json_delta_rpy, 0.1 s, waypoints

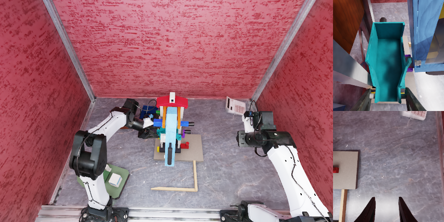R 288 -307 225, 52 0 -85, 0 -100 0, 33. L 358 92 159, 0 -82 -58, -100 0 0, 50. Camera -122 37 898, 65 1 -76, 2 -100 1

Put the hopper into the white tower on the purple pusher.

{"right": {"position": {"x": 0.1, "y": 0.7, "z": 0.0}, "rotation": {"roll": 0.4, "pitch": 0.0, "yaw": -0.1}}, "left": {"position": {"x": -0.9, "y": -1.2, "z": 0.7}, "rotation": {"roll": -0.2, "pitch": -0.4, "yaw": 0.3}, "grip": 0.07}}
